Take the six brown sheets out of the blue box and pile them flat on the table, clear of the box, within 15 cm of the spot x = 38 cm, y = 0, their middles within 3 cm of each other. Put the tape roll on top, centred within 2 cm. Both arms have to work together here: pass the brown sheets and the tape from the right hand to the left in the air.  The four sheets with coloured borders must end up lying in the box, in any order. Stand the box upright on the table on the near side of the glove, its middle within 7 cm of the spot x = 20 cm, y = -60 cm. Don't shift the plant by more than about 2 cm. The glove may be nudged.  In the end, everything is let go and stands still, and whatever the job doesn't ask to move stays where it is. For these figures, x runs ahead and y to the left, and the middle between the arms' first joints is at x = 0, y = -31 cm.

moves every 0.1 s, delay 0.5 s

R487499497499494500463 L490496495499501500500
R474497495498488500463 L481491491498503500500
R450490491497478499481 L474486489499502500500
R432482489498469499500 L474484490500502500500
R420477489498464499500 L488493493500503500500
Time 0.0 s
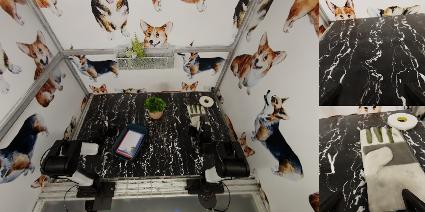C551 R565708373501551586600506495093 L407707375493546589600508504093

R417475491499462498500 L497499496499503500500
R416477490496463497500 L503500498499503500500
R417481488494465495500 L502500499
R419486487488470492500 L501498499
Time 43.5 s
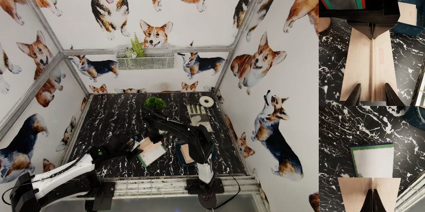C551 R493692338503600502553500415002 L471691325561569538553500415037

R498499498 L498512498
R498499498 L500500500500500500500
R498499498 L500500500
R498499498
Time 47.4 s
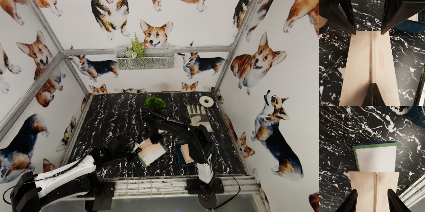C551 R491690339501600503553502415054 L471695324561569538552500415002

R584515495500501498500 L447494561511463493499
R582515496500500499500 L443492560512462494499
R582515495499499499500 L440492558512461494499
R580515495500499499500 L437493552512462496499
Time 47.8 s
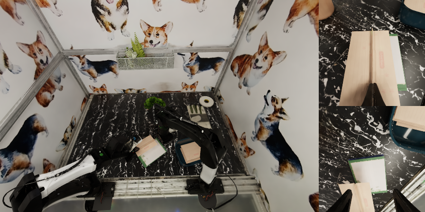C551 R509688339501600503546503411064 L464699328556571542562499421002

R579516495500499499500 L435493548513463496499
R562527495500497498500 L445497540511469498499
R545537496500496498500 L456500534508475498499
R522543497500494499500 L476503526505485499499
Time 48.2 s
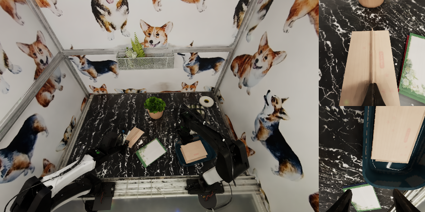C551 R538691339501600504535503406064 L446705342536570562586500450002

R510542499500494499500 L488504521504491499499
R505540501500495499500 L496502518504495499499
R503540500500495499500 L497500517504496499499
R502536498499496499500 L496497513504496500499
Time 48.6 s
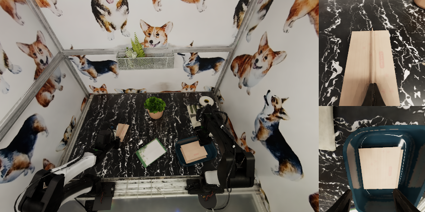C551 R563696338502600504523504403064 L427711352512570571598501483002

R502533497499496499500 L496496510503497500499
R502529496499497499500 L496496507502497500499
R502527493498497499500 L496496507502497500499
R502520492497497499500 L496496507502497500499
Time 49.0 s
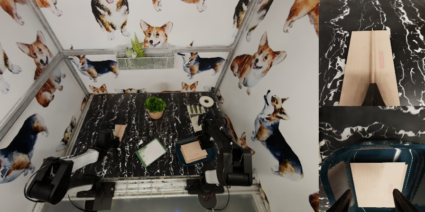C551 R566707338502600504526504404064 L423716355506572569599501490002

R502516492497497499500 L496496507502497500499
R502515492497497499500 L496495507502497500499
R502514492497497499500 L497495506
R502514492497497499500 L498495505
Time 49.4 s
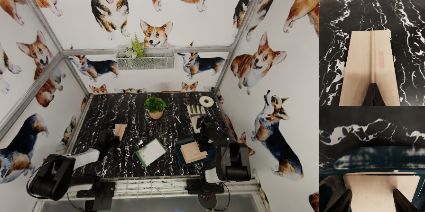C551 R566716338502600505526504404064 L423717356506571570600501490002

R502514492497497499500 L499496504
R502514492497497499500 L500496503
R502514492497497499500 L501496503
R502514492497497499500 L501496503
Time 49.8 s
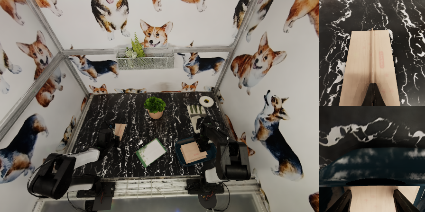C551 R566716338502600505526504404064 L422717356506571571600501491002

R502514492497497499500 L501496503
R502513492497497499500 L501497502
R502514492497497499500 L501498501
R502513492497497499500 L501498501
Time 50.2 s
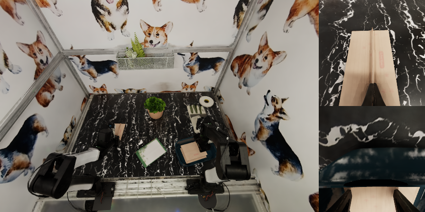C551 R566717338502600504526504404064 L422717357504571571600501493002

R502514492497497499500 L501498501
R502514492497497499500 L501498501
R502514492497497499500 L501498501
R502513492497497499500 L501498501
